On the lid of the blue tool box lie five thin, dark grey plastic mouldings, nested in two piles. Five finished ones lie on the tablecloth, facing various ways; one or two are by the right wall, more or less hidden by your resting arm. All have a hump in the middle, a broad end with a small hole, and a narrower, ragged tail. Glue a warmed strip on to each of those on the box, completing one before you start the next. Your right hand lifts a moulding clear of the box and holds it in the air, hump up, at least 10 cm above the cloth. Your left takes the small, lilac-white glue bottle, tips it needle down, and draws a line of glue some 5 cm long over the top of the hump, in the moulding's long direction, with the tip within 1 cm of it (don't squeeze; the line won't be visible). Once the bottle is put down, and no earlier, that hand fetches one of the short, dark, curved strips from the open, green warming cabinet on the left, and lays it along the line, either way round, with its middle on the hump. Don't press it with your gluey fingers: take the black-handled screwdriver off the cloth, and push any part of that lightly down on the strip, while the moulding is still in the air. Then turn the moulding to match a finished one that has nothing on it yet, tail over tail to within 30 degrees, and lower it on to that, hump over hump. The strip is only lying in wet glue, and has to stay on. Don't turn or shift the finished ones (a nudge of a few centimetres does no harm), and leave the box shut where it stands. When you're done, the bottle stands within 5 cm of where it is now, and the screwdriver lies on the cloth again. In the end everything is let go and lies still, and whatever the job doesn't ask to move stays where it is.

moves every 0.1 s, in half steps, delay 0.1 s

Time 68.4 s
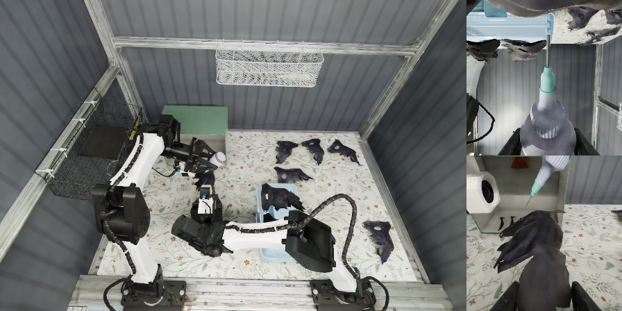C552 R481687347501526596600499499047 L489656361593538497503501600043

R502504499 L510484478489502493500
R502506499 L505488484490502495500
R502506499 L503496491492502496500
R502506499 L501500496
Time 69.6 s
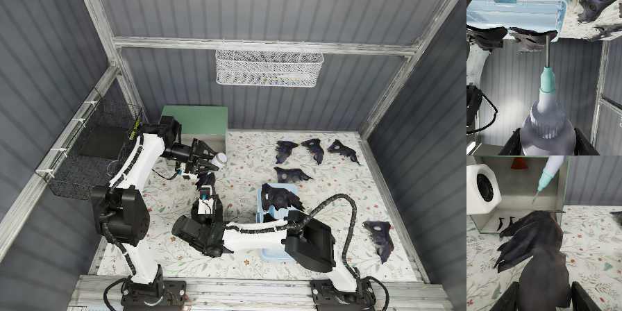C552 R482687347501526597600498499047 L490653357594533493505506600043

L499502504
L499502504
L499504504
L499504503
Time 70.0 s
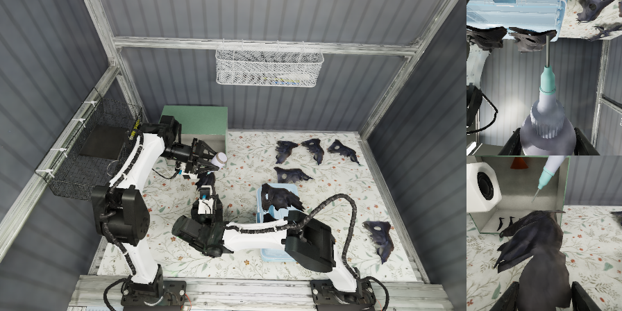C552 R482687347501526597600498499047 L490653357594533493505506600043

hold
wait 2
L503508501504500501500
L507514502509500501500
L511526494507500502500
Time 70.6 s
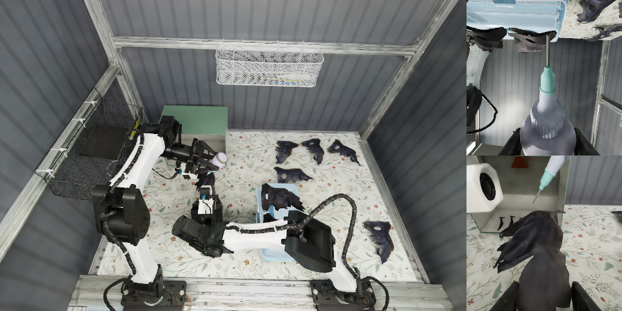C552 R481687347501526596600498500047 L490653358594533493505505600043

L513534483
L513528475503500501500
L508516472503500503500
L503506478503500503500
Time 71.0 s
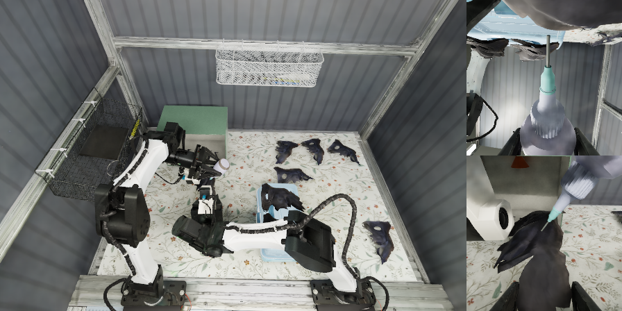C552 R481687347501526596600498500047 L492660356594533492506507600043

L501508483501498504500
L500506485
L500502487
L497494490501500504500
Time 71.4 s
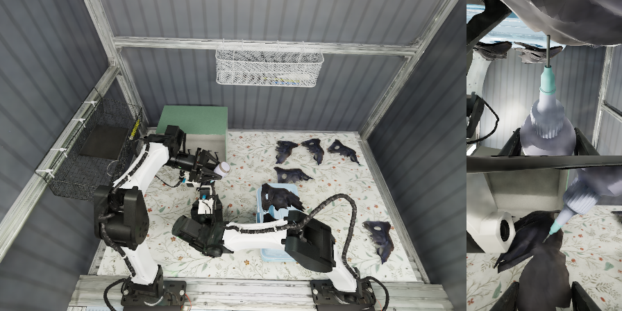C552 R481687347501526596600498500047 L493662355594533492506508599043

L494492494499500503500
L492492501
L491492511
L493498517
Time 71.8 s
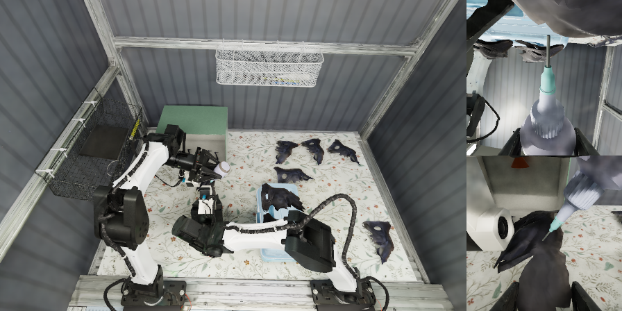C552 R481687347501526596600498500047 L492660354594533491507508599043

L490504520
L488506521
L486504521501498502500
L485504519
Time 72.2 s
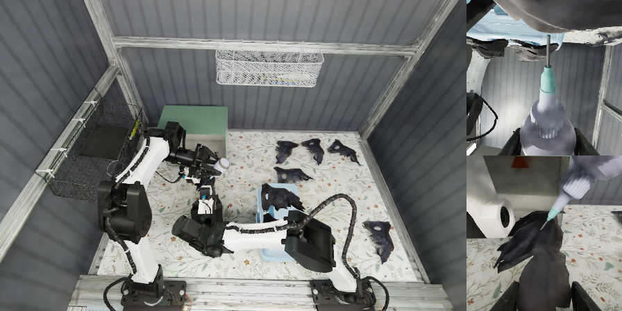C552 R481687347501526596600498500047 L492660358594533491507508599043

L485504519
L487506519
L488506521
L490508520
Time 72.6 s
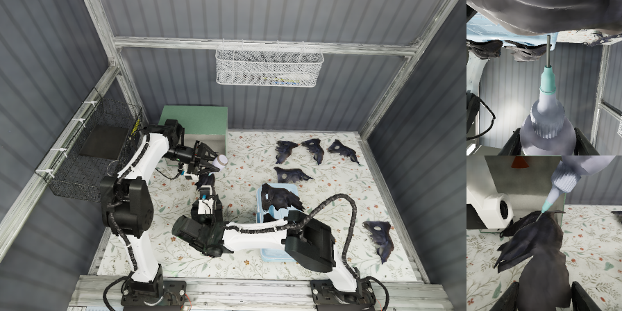C552 R481687347501526596600498500047 L491660362594534491507507600043

L488508521
L490508520499498503500
L490508520501498502500
L492504513
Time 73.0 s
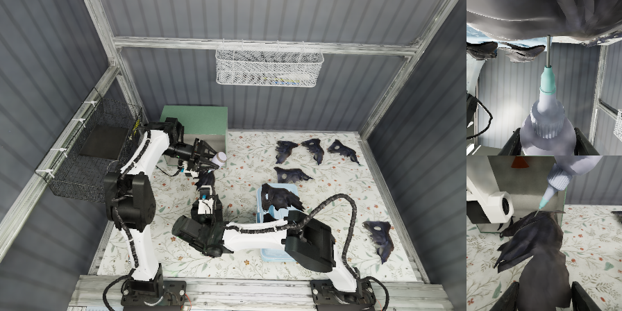C552 R481687347501526596600498500047 L490661365594534491507507600043

L492504507
L492504502
L494504502
L494504502
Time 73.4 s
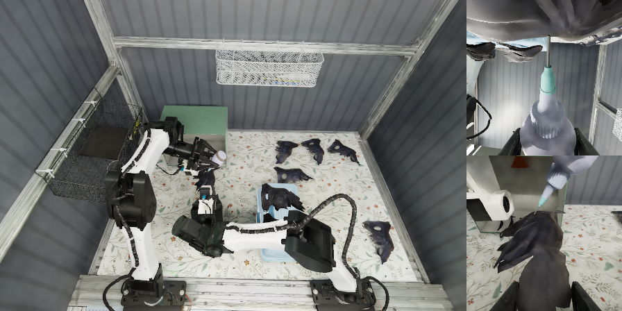C552 R481687347501526596600498500047 L489661366594534492507506600043

L494504502
L494504502
L496504501
L498504501
hold
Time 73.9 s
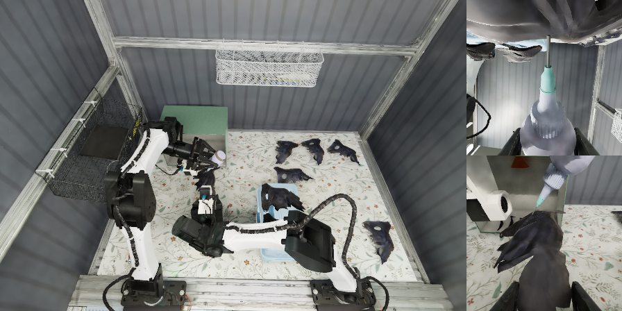C552 R481687347501526596600498500046 L489661366594534492506506600043

hold
L501504497
L504506494
L506506487
L508504480
L510498474
L510486472
L512480465
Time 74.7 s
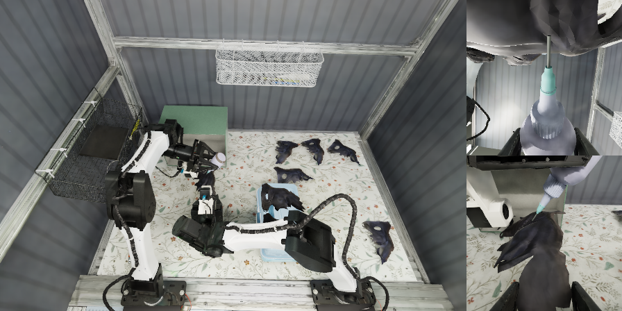C552 R481688346501527596600498500046 L489664366594534492505508600043

L514480464505500503500
L514482464505500503500
L512484467507500502500
L510486467507500502500
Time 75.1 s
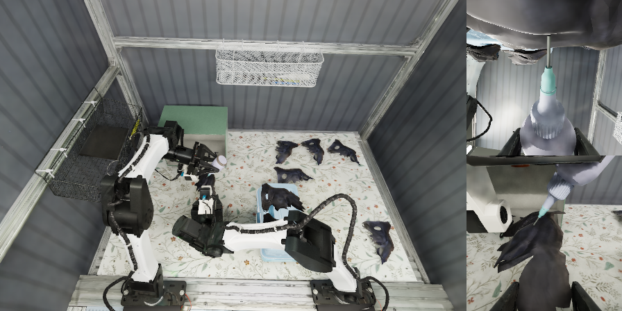C552 R481688346501527596600498500046 L490663362594534492505508600043

L513488469506500500500
L513490469
L513490469
L512492467504502501500
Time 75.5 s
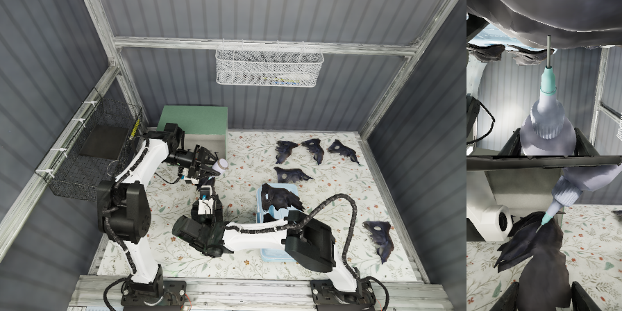C552 R481688346501527596600498500046 L491663358594534493505508600043

L512492465503502501500
L509492470
L507492477
L506490486
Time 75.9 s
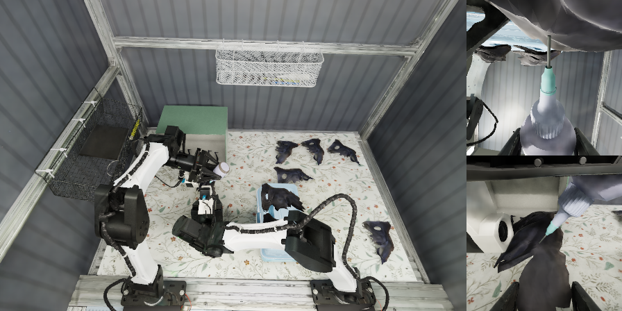C552 R481688346501527596600498500046 L492663355594534492505509599043

L506492486
L506492486
L506492486
L503490489
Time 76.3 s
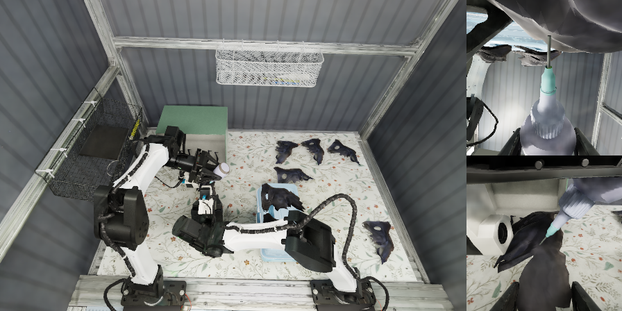C552 R481687346501526596600498500046 L492663354593535492505508599043

L503494495
hold
hold
hold
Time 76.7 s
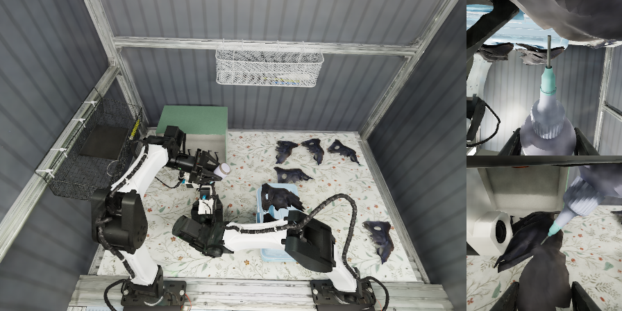C552 R481687347501526596600498500046 L493662353593535492506507600043

hold
hold
L491494497492502501500
L481488493485502500500
L474478523500502500500
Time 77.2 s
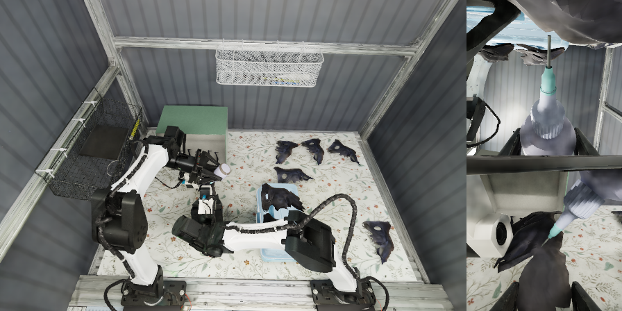C552 R481687347501526596600498500046 L493661352593535491506508599043

L471476553514502498500
L475486560530504496500
L482496548539506498500
R513508496487492479500 L491502532547510497500
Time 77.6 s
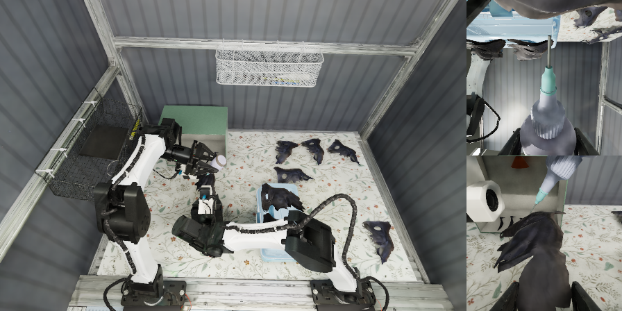C552 R481687347501526596600498500046 L489657359593535494507499600043

R525516492474482460500 L494502533558510496500
R537512492467476450500 L495502537566510497500
R546510492464474447500 L495504535569510499500
R551514494464474448500 L494500533573512499500
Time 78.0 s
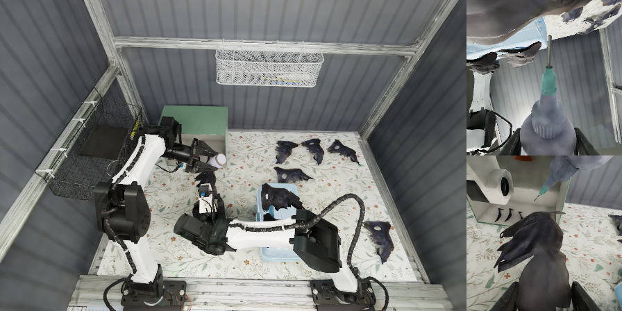C552 R484684346499533594599486506046 L489658362594535497512477597043

R553524494464476448500 L494494533582512499500
R551532490463476451500 L496492539597516500500
R553538487463476451500 L495494544610518502500
R552534485462474455500 L498494551626520506500
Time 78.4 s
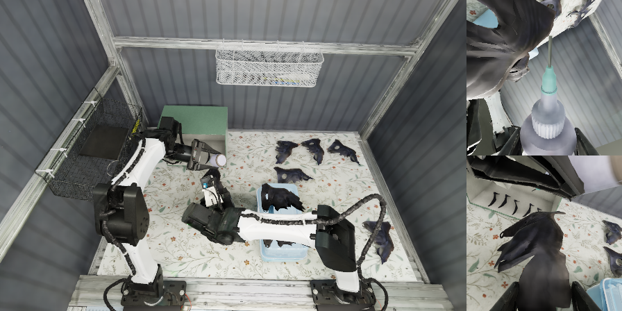C552 R490680347497544590594470517046 L490660365594535502518446582043

R552530485462476460500 L499496555635520507500
R550528486463476464500 L502500552635520509500
R548530487464476465500 L504500551632520512500
R546528485462476468500 L506502544619518512500
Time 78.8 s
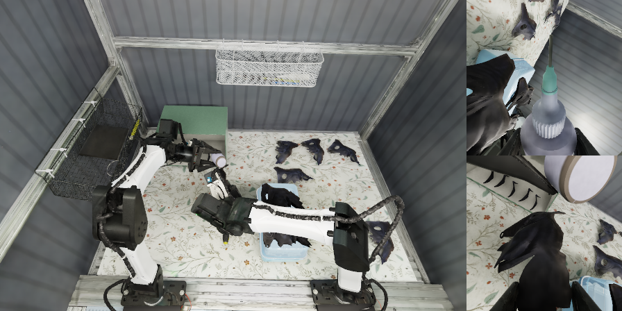C552 R497677347497555583587461530046 L490663370594534511526413543043

R545526483463476470500 L507502540611516512500
R545522483462478474500 L509500533598516510500
R541516485464478478500 L510498530589514509500
R539512485463478483500 L510494530585512508500
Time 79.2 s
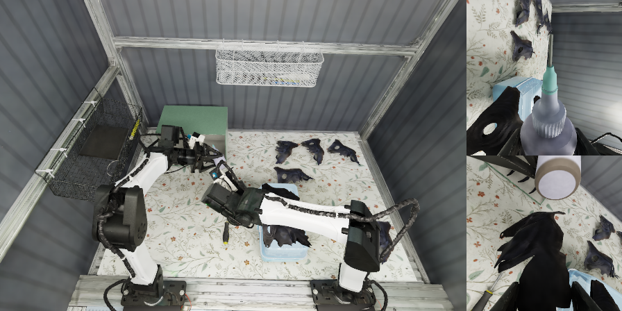C552 R504677347497566575579456542046 L490668374593532517532405504043

R536510486463478484500 L509498529580512508500
R536510486462480487500 L510500530578510508500
R534510487463480489500 L510502530576510509500
R533512485462480491500 L512508530575510510500
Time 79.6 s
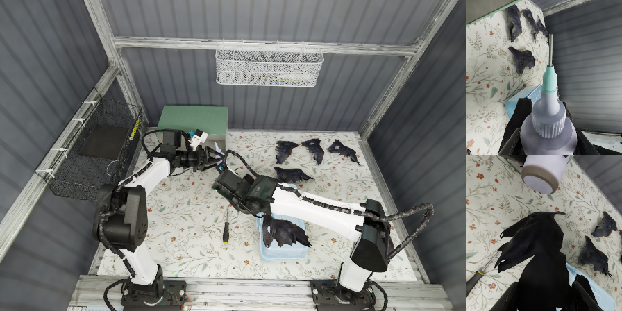C552 R510674348496574567574458552046 L492671375593530521535409476043

R532512483460478494500 L514514531572510508500
R531510484458478499500 L514522531570510509500
R531508484456476501500 L515530533568510510500
R529506484456476506500 L513536534568508510500
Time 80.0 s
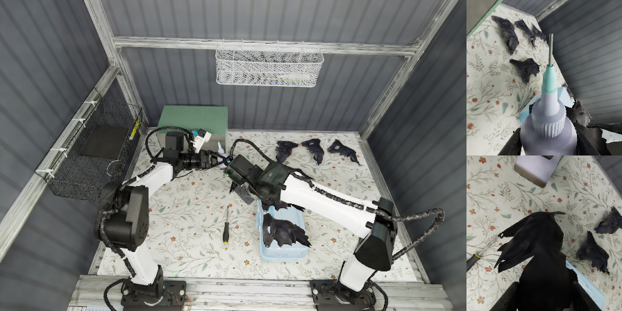C552 R516671350493583556570465562046 L494674376593527523535420452043

R526506483453474511500 L513536534568508510500
R522502484450470520500 L512534532568506510500
R523500486446468528500 L513530534568506510500
R522496495447466538500 L512528532568506510500
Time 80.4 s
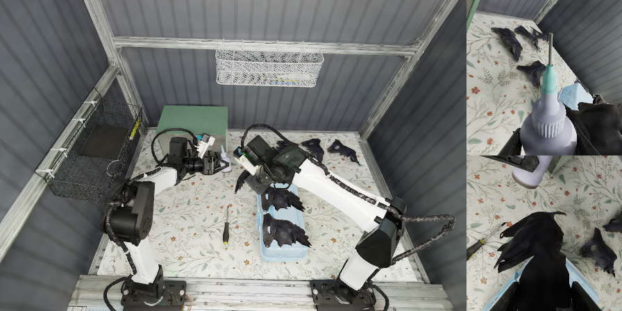C552 R523668353484590541568480571046 L496681377593526525536434434043

R517492501448464546500 L513528534570506509500
R512494511454460553500 L512530532571504511500
R507498521458458560500 L512530532573504510500
R500514532464454564500 L514528529573502512500
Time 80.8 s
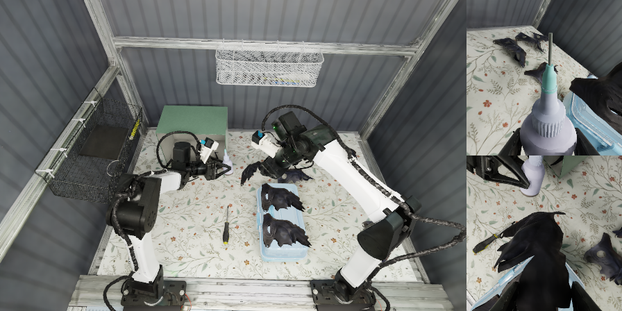C552 R532662360462589526563504578046 L498687379593524527535452420043

R498522540468452569500 L514526529575502511500
R496524545482448575500 L513528527576500513500
R494518548493446582500 L513530527576500513500
R494520552509444587500 L512534524569498511500
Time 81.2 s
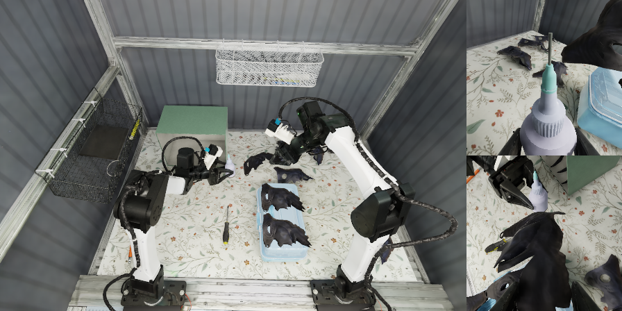C552 R539664371437577512547525585046 L500693380593522530535476409043

R492518561523446591500 L513534521562500509500
R498534559528454588500 L509546516547500508500
R504544558530462581500 L504556513533500506500
R503546543520474561500 L501554510520498504500
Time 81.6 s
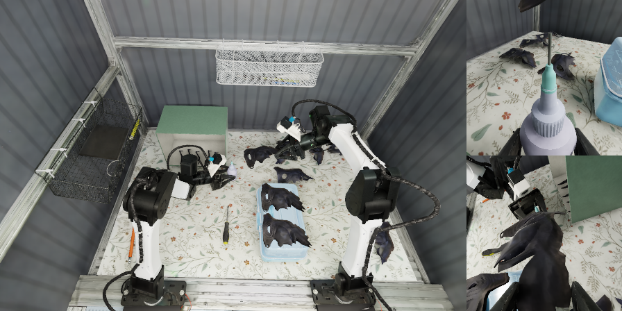C552 R543670383415552504520525595046 L502702380592521532534494406043

R500542534508482546500 L499550509514498504500
R494522513500488534500 L499526511515498501500
R489508499495492529500 L500510513517498501500
R488504489487494525500 L500500513517498501500
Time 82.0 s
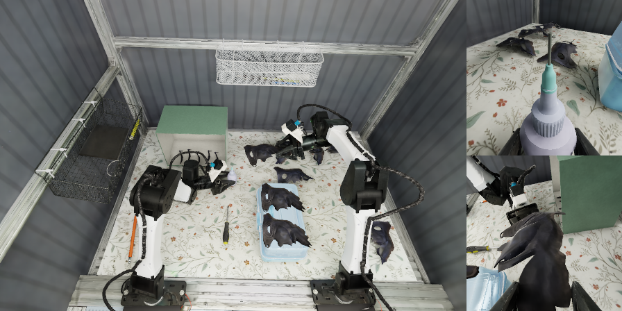C552 R545676390409541502509515598046 L502709380592522532534493406043

R490506489483496525500 L500500513517498501500
R490508489482496523500 L500500513517498501500
R491510490482498523500 L500500513517498501500
R493510490481498521500 L499500511515498501500
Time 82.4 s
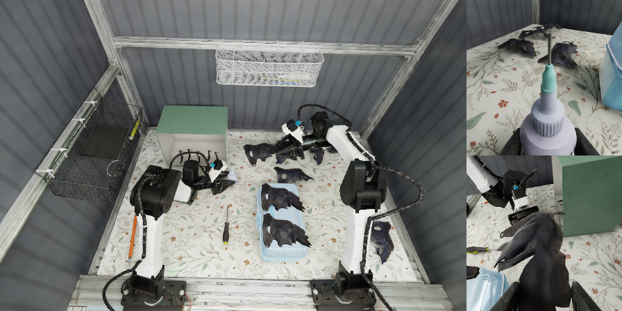C552 R544675390408538502507514599046 L502709380592522533534495406043

R495510491482498516500 L501498508511498501500
R495504491487498513500 L500494506508500499500
R496498493492500509500 L501496504
R496490495497500505500
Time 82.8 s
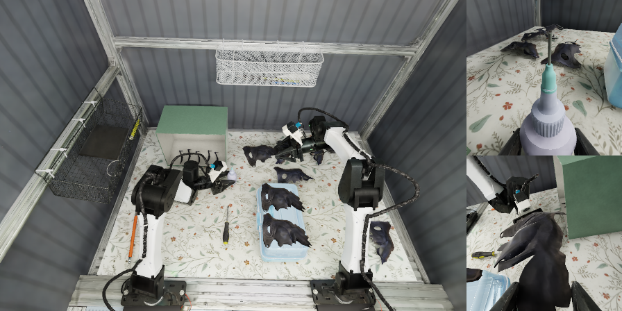C552 R544678389406533498506522597046 L502709381592520534535501406043

R499490496
R500488500
R500490500
R500492500
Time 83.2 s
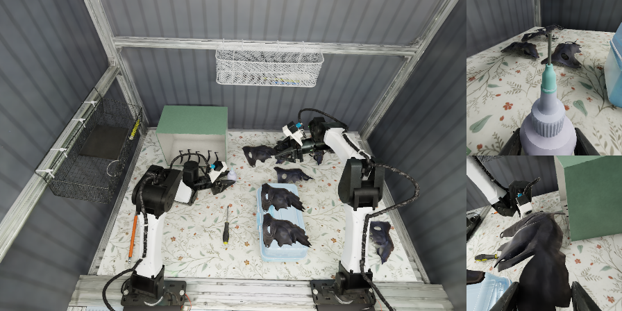C552 R543677388405531498505523597046 L502709381592520534535501406043

R500492500
R500492500
R500492500
R500492500
R500492500
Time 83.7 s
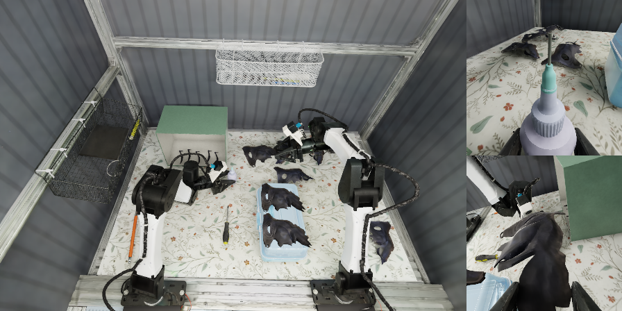C552 R543677388405531498505524597046 L502709381592520534535501406043

R500492500
R500492500
R500494500
hold
hold
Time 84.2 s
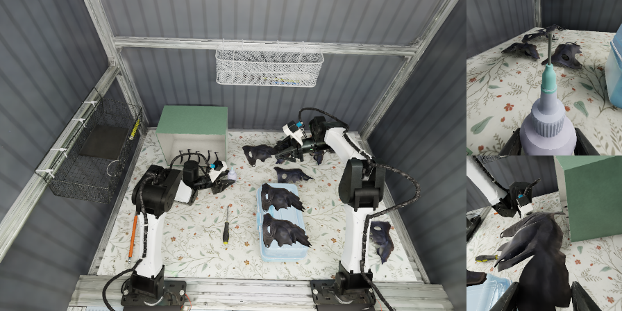C552 R543676388405531498505523597046 L502709382592520534535502406043

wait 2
L500506500
L501510502502500499500
L501518502
L500522500
L500520500502500499500
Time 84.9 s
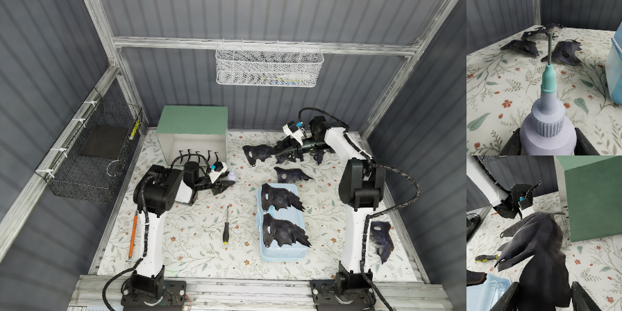C552 R543676388405531498505523597046 L502712381592521534535500406043

L500516500
L501504502
hold
L498504501500498500523
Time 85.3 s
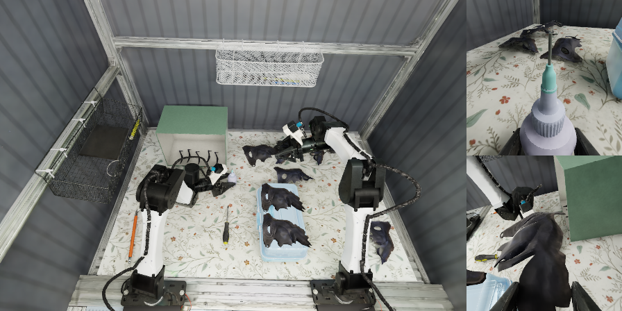C552 R543676388405531498506523597046 L502714381592520534534501406043

L498504501500498500523
L498504501500498500513
hold
hold
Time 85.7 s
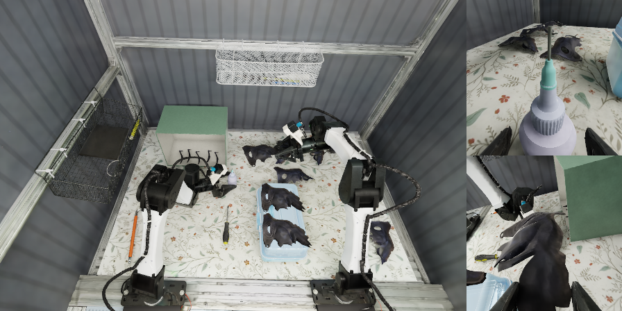C552 R543676388405531498506522597046 L502715381592520534534501406065

hold
L489498493500502500500
L480496483
L457496478496502501500
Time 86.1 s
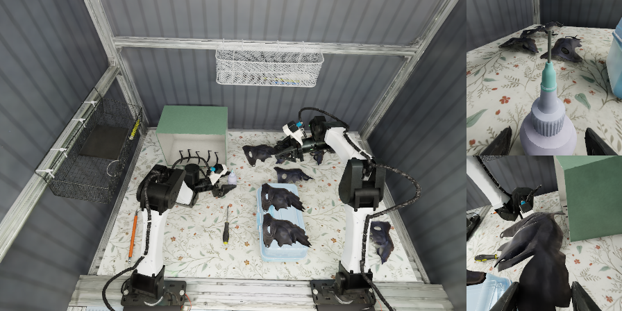C552 R543676388405531498506522597046 L502714381592520534534501406065

L436494472494500502500
L429486487493490504500
L436480497489484506500
L444486520480466511500
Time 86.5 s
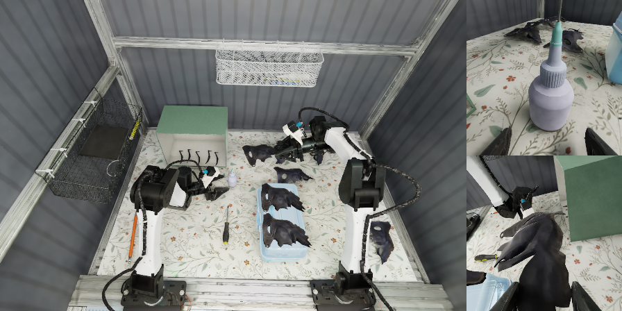C552 R543676388405531498506522597046 L493717379590523536538496408065

L441498540473450515500
L439502553472440517500
L437502558472436517500
L442502561475434519495
